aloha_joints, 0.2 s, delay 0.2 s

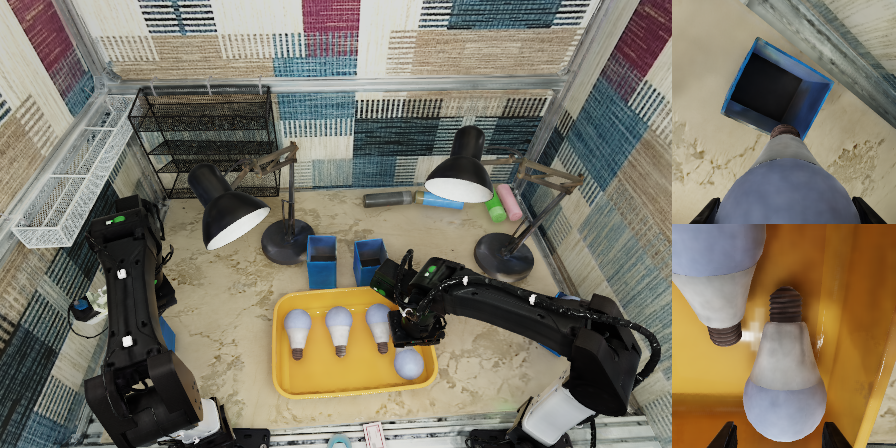R joints 53 91 71 -67 2 45, 183 -85 104, 3 0 -100, 11 -99 1, 44. L joints 23 78 83 -86 -16 -108, 210 441 221, 3 33 -94, 74 63 24, 65. Camera -163 71 886, 65 0 -76, 1 -100 0
[0.396, 1.361, 1.457, -1.496, -0.280, -1.890, 0.70, 0.923, 1.590, 1.240, -1.178, 0.042, 0.791, 0.48]

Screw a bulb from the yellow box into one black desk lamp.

[0.403, 1.366, 1.478, -1.529, -0.328, -1.897, 0.58, 0.923, 1.590, 1.240, -1.178, 0.042, 0.791, 0.47]
